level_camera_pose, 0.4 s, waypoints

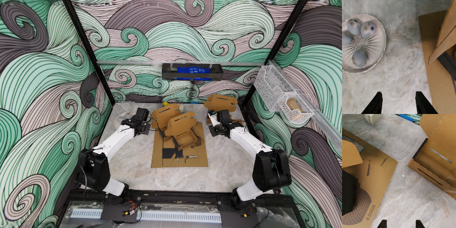R 275 754 524, -4 82 57, 93 -18 32, 39. L -187 729 515, -9 82 56, 97 19 -12, 45. Camera 882, -1 76 65, 100 1 0
R569688381496582557593482532039 L453682379491582556597519488045

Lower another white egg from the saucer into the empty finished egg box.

R570691409513575565599495486040 L432685404503589545576527442045
